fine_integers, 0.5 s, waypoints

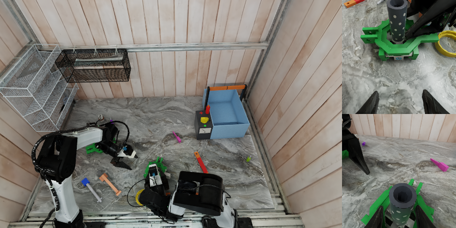R 231 -2 54, 95 18 -27, 20 -98 2, 47. L 284 109 47, -29 -71 -64, -93 38 0, 61. Camera -115 -96 903, 63 1 -78, -2 -100 -3
23134,-233,5438,-24081,-2570,-18338,4660,28404,10924,4671,13073,-19475,6152,6056

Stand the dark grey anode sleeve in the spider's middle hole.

22931,-470,5987,-23936,-2202,-18530,4704,28366,10932,4654,13070,-19444,6133,6032
